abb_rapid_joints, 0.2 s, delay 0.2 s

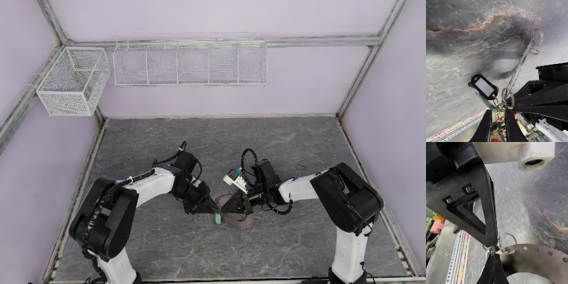R joints 30 112 50 10 -67 0, 247 14 70, -25 92 -31, 68 -6 -73, 2. L joints -26 100 58 -34 42 -53, 248 55 77, -15 -68 -72, 41 -71 58, 14. Camera -119 62 871, 64 -1 -77, -2 -100 0
T_ROB_R: MoveAbsJ [29.9,112.3,49.8,9.7,-66.9,-0.1], vmax, fine, tool0;
T_ROB_R: g_MoveTo 1.8;
T_ROB_L: MoveAbsJ [-26.1,99.6,57.9,-34.3,41.8,-53.0], vmax, fine, tool0;
T_ROB_L: g_MoveTo 13.6;

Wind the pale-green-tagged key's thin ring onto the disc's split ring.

T_ROB_R: g_MoveTo 0.0;
T_ROB_L: MoveAbsJ [-26.2,99.6,57.8,-34.1,42.0,-53.0], vmax, fine, tool0;
T_ROB_L: g_MoveTo 7.0;
